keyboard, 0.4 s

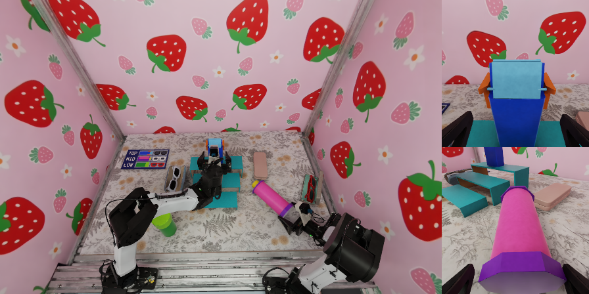R 277 845 338, -64 25 73, 76 2 65, 96. L -40 678 533, 0 8 100, 100 2 0, 96. Camera 900, -2 76 65, 100 2 0

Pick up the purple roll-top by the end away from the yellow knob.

R> a2 f4 k1 j1
